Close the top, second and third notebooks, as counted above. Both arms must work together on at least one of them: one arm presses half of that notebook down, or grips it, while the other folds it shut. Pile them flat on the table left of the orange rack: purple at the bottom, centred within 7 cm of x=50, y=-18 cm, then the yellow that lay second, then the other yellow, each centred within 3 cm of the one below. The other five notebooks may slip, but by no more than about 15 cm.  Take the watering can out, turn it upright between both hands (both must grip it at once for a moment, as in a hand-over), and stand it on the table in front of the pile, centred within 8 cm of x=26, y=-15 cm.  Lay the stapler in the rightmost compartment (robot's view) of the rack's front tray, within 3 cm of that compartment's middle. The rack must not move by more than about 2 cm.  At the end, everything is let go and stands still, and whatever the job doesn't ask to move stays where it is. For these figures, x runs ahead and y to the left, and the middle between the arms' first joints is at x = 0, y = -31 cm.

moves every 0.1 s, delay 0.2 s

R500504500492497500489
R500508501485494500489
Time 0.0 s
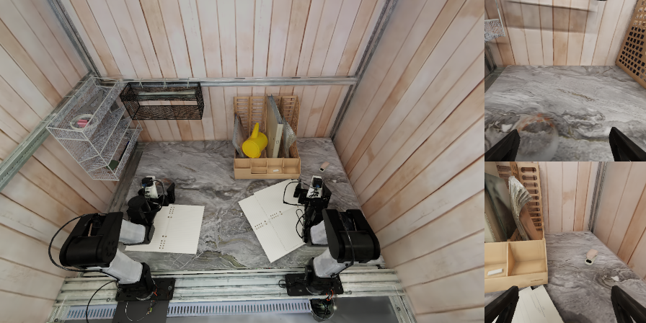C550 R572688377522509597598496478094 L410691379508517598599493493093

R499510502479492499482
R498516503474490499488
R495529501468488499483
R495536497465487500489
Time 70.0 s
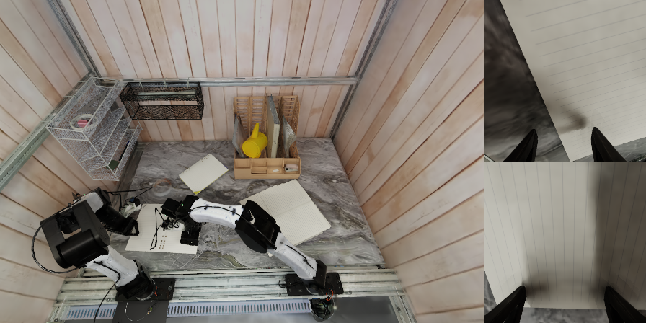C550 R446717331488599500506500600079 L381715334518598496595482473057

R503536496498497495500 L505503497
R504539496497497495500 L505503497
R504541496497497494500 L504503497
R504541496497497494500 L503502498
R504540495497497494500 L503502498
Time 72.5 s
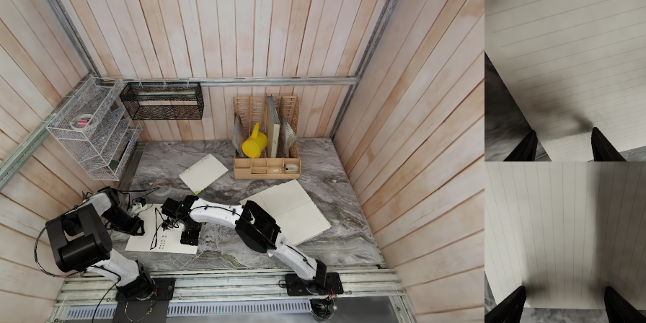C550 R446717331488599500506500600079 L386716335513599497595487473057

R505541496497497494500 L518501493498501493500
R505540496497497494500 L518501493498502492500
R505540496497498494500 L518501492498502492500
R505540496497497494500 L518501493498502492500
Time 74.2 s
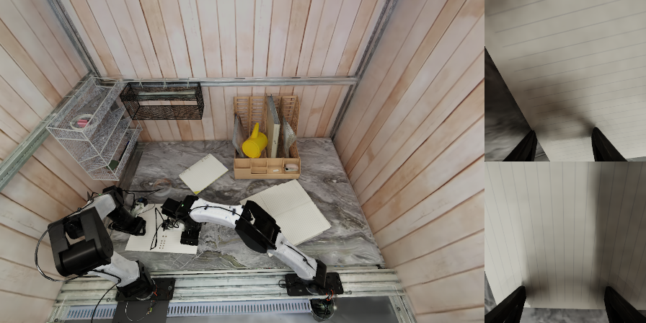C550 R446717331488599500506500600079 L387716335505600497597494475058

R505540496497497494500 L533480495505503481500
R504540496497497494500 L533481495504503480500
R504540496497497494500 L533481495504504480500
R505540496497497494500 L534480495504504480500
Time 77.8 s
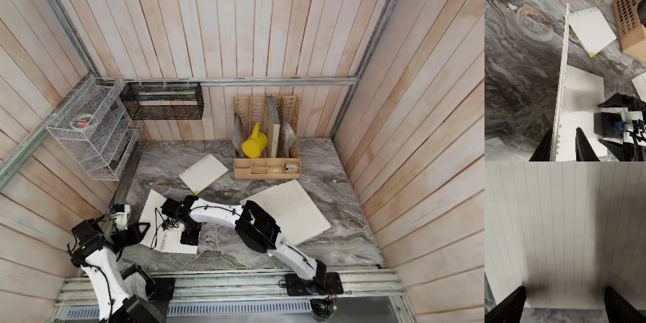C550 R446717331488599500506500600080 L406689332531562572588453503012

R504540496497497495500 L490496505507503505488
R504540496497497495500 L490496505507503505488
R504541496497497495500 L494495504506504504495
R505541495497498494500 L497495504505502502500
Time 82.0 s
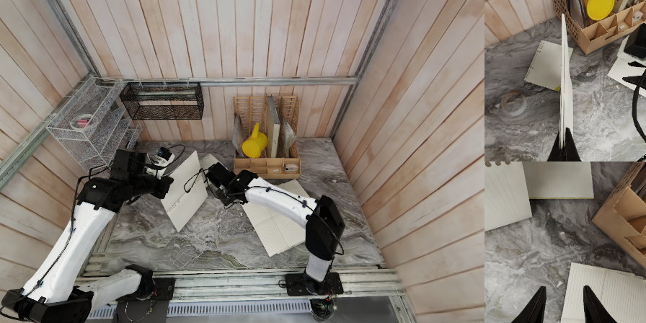C550 R486679364487584553580477556041 L439648357531573562587504452002

R520459542516518509500 L524480543516508509499
R519458542516517509500 L522479542516507508499
R520457542517518509507 L523478545515507506499
R521458543517518509507 L524478546514508505499
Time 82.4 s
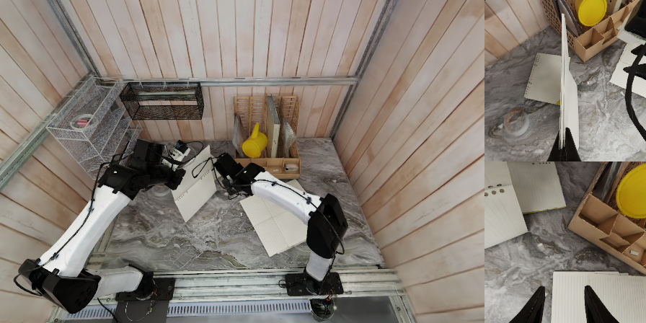C550 R492673374492579561588477541041 L448649366532572561581513443002

R521461541516518509500 L523477544513508503499
R521462543516518509500 L520480544514508503499
R520465545516519508500 L516483543514507503499
R516470542515518507500 L512483540514506503499
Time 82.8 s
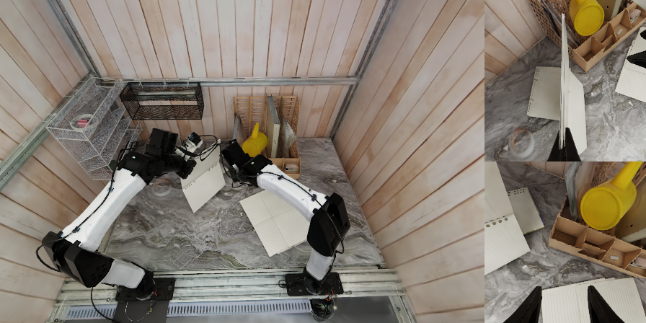C550 R499665384496572569595481525047 L455650377533572561576517437002

R514478545515519507500 L501491540516505506499
R513483547515519507500 L491499540518504508499
R511485543514517506500 L485499536518502508499
R510485546515518507500 L482508535520501511499
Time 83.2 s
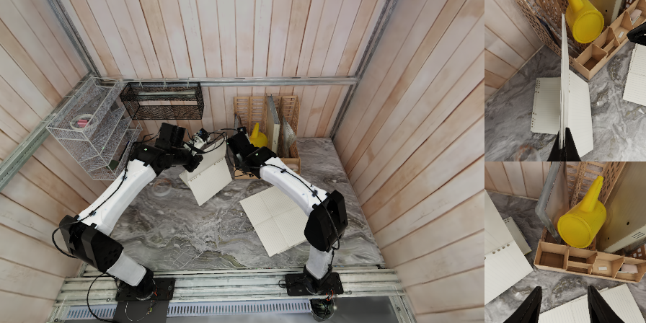C550 R503660395503565576599486509047 L457652386535570562571524433002

R508485548517520508500 L483513533522501513499
R506485544516518507500 L484511529522500513499
R508488547516519508500 L484510527524500514499
R509488548517520508500 L485505527527499515499
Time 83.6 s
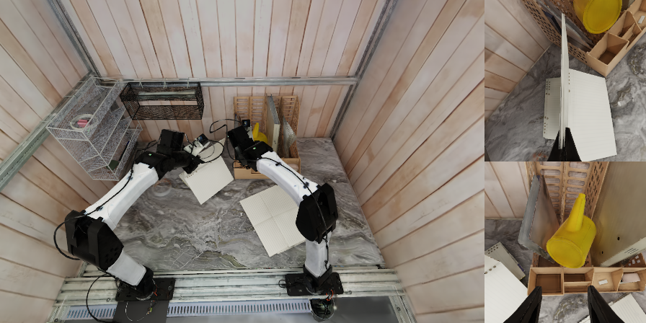C550 R504659407511558581599491493047 L452665391530569566566536433002

R509486543516518507500 L487497526527498513499
R509488529512514505500 L487495525528498513499
R507489516509510503500 L489494526530498514499
R506487510508507502500 L490491524527498512499
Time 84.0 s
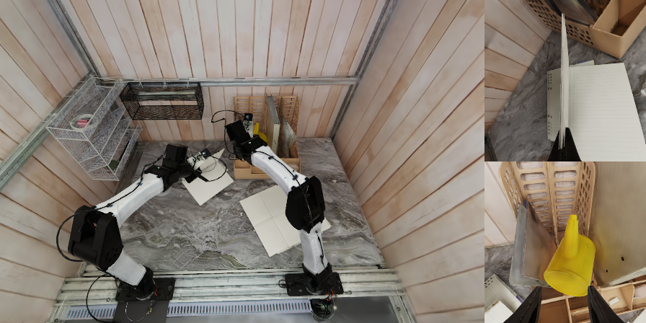C550 R505660418519552583598498479047 L450678393524565572558550436002

R505488508507506501500 L492495522527497512499
R504491508506505500500 L494500523527497512499
R504491508506505500500 L494499521523497510499
R503492507505504500500 L494505519522496511499
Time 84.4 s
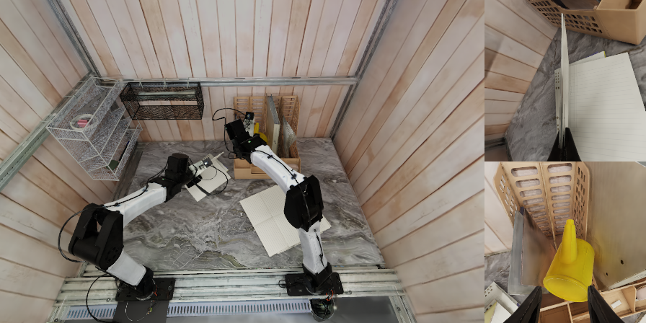C550 R506658419520550584597500477047 L448685394519556581550565443002

R502496505503502500500 L495500518523496510499
R501499503 L495499515520496509499
L495500513518496508499
L494501511515496508499
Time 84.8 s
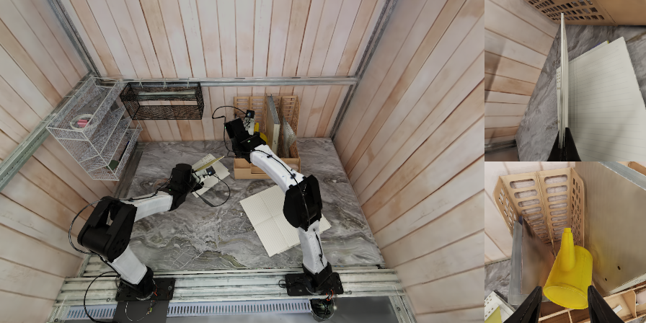C550 R506656420523547586596501474047 L448694396516547587543576451002

L494503509514496507499
L494501508511496506499
L494501506510495506499
L493502505508495506499
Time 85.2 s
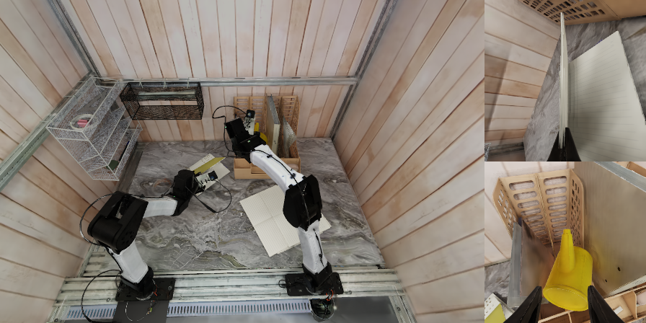C550 R507656421523546586596502473047 L448698397514540591540582458002

L493503504507495505499
L493504504507495505499
L493505504506495505499
L493506503505495505499
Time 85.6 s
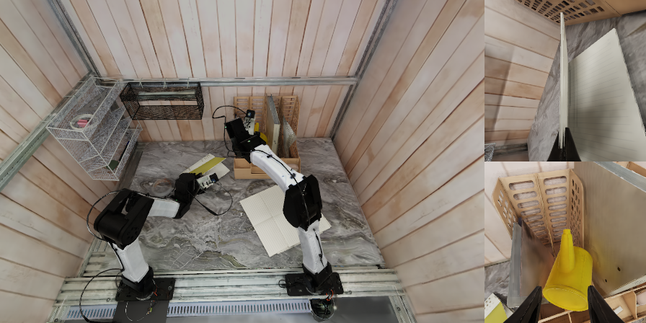C550 R507656421523546586596502473047 L449699398513536592537585462002

L492505503504495504499
L492504502503495502499
L492503502502496502499
L492502502502496501499
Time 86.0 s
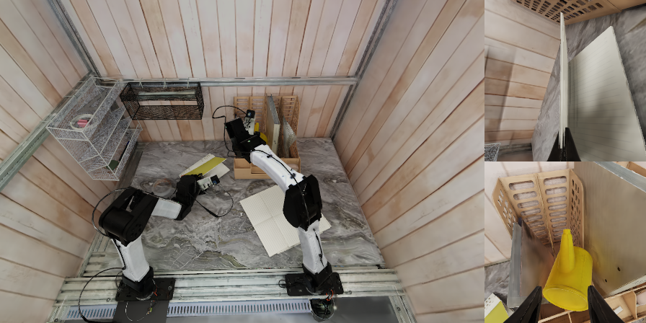C550 R507656421523546586596502473047 L449701398512533593534587464002

L492502502502496501499
L493502502502496501499
L494502502501496501499
L495501501500496501499
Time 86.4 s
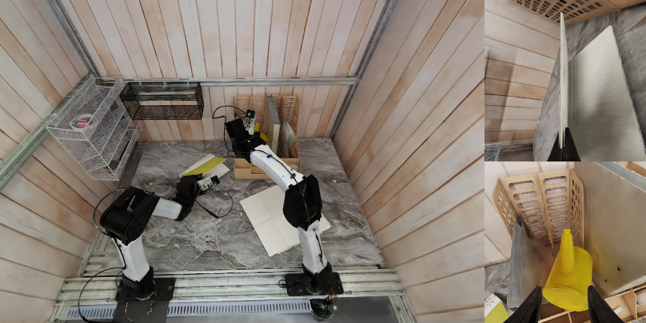C550 R507656421523546586596502473047 L449701398512532594534588465002

L495501501500497500499
L496500501
L498500500
hold
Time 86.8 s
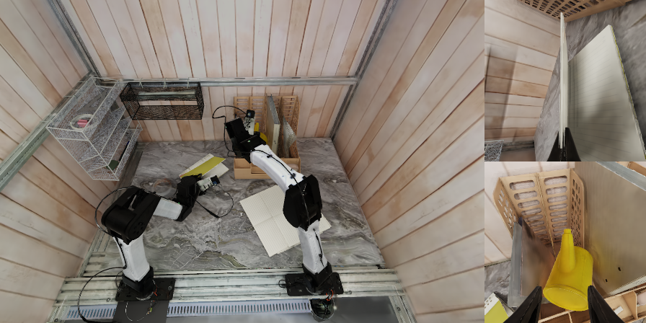C550 R507656421523547586596502474047 L448701398510532594534588467002

hold
hold
hold
R504506511 L500500500500500500514
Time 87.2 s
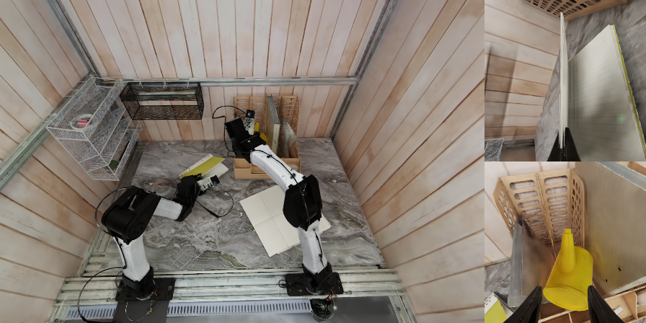C550 R506656421523547586596502474047 L448701398509532594534588467002

R507512522500501501500 L500501500500500500514
R510518531 L500509500492500501522
R511522535 L501516500484501502512
R508520535 L501518497480501502515
R505515534503499502500 L502513495481501501509
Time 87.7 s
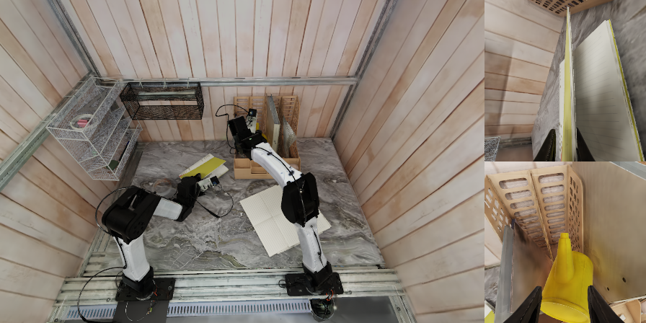C550 R510662428525548584596501472047 L447706397507540592534585461025

R503510532503499503500 L502504481487502500505
R503509530503499503500 L502495469494503499500
R502507526503499502500 L503485460497503499500
R502508521 L504479460500503499500
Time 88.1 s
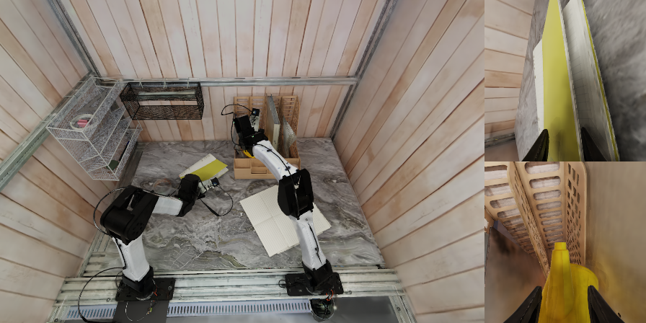C550 R513667439524548584596502471047 L444711393504554584534579448034

R500507516 L507475469501503499500
R499504513 L505473477503502498500
R499503510 L504475483503501499500
R499502508 L503479484
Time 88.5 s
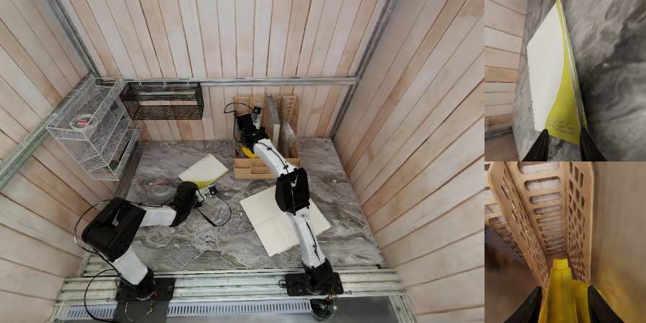C550 R514670444524548585596502471047 L445707381506556583533577446034

R500503507 L504482486
R500504506 L503483488
R500505505 L503484490
R500505505 L504485491
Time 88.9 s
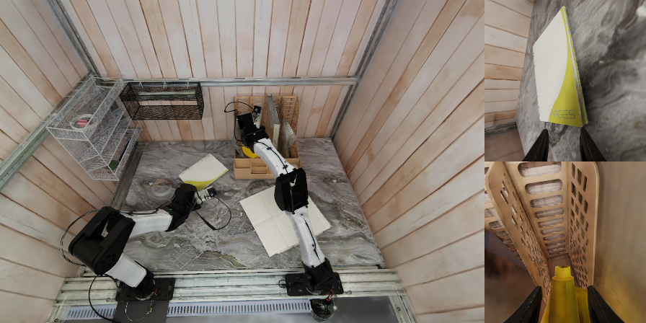C550 R515670446524547585596503472047 L445703377505555583533578446034

R499504505 L504485492502502499500
R499504505 L505485492502503499500
R500504503 L504485493502503499500
R500505502499499500460 L505487495502502499500
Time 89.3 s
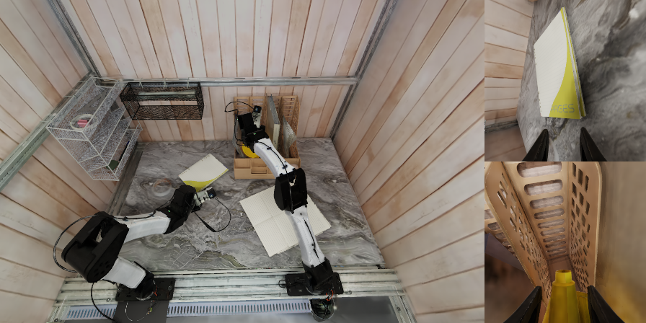C550 R515670447523546585596504472047 L445702374505556583533577446034

R500505501499500500460 L505489497502502499500
R500505501499500500471 L505490498502502499500
R500504501500500500471 L505490499502503499500
R500504501500500500471 L505489500503503499500
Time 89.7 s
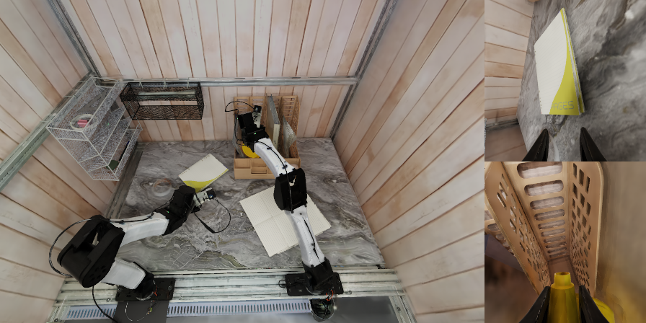C550 R515671447523547585596504472030 L444701373504556583533577446034

R500504501 L506488500503503499500
R500504501 L505490500503503499500
R500504501 L505493500502502499500
R500504501 L503497500
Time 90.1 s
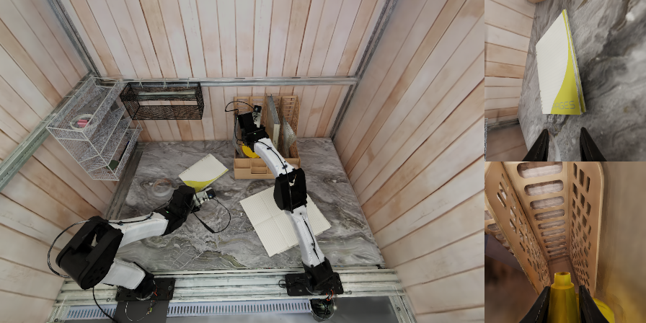C550 R515671448523547585596504472030 L445699373505555584534578447034

R500504501 L502499500
R500504500
R500504499
R500504499
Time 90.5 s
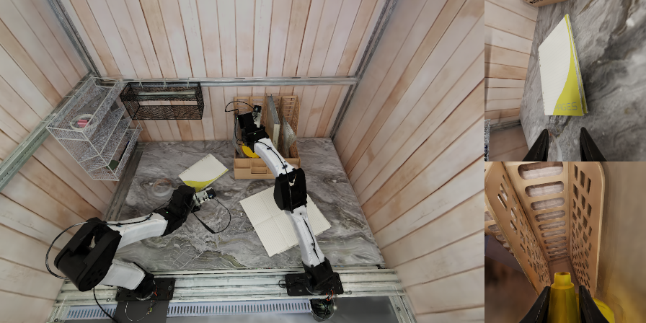C550 R515671448523546586596504473030 L445699373506554584533578447034

R500504498
R500504498
R500492498501500499490 L503498499495500494500
R500479497505500498490 L505497497490500488500
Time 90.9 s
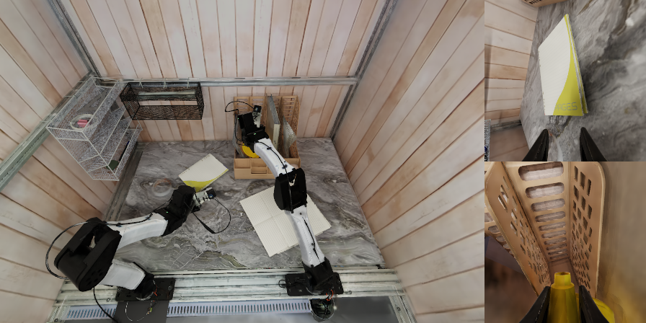C550 R515670448523545586596504473030 L445699373506554584533578447034

R500467497508500498490 L506496495486500483500
R500454497511500497490 L507494496484499479500
R501443497513501497490 L507497494481498478500
R502430496516501497490 L507500492479498478500
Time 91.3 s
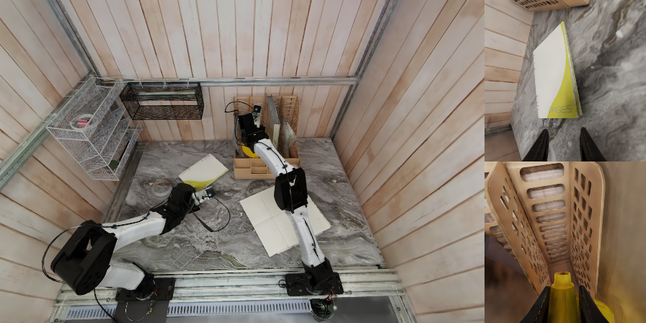C550 R514670448523544587596503473030 L447697372514560579541569441034

R502421486518501498490 L508501491479499479500
R502425485517501499490 L506501492484499484500
R502428486515502501490 L505501493490499490500
R499422482518502502490 L505499493489499489500
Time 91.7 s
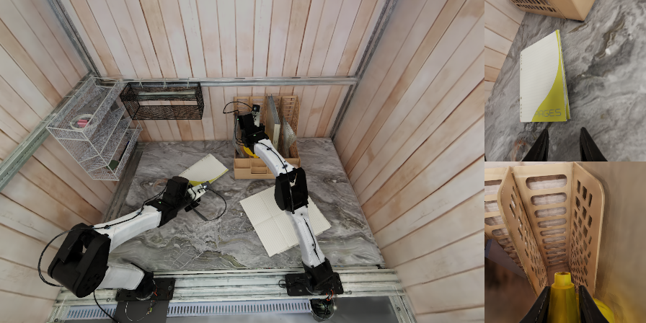C550 R515667447524540588597498474030 L449696371525568569553550431034

R500431481516502502490 L503497496491499490500
R497430469515499503490 L504494497488498486500
R497431475515499504490 L503494499491498489500
R497429469515497505490 L505493498489499487500
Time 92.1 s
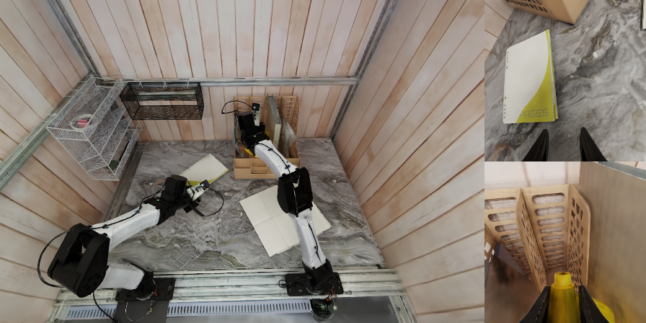C550 R514661443524536590597498475030 L450697369531571563557539428034

R497433474515498506490 L505496497490499489500
R495441465513494507490 L505496496488499487500
R491443460512491510490 L506497495486499485500
R490446459511489510490 L505497496486499485500
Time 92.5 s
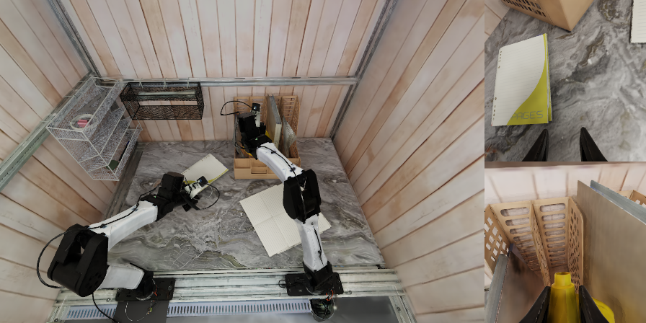C550 R514654435521532592597501478030 L451695368539572558561528425034

R487443457511487513490 L506498496485499485500
R485444456511486515490 L507500494484499485500
R485450457510487515490 L507501494483499485500
R484452457510486515490 L507501494483499485500
